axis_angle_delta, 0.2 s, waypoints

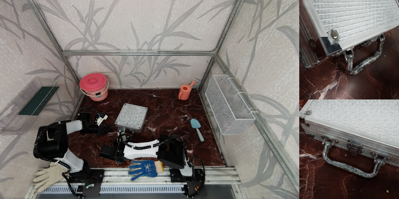R 196 86 104, 78 6 -62, 9 -100 1, 43. L 280 208 59, 21 -82 -53, -59 -54 60, 26. Camera -123 -73 886, 64 -1 -77, -1 -100 0

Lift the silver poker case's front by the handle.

right position: 0.0 0.0 0.0; gripper: 4.2
left position: 0.1 -0.6 -0.6; rotation: 0.69 0.07 0.72 0.4; gripper: 2.6
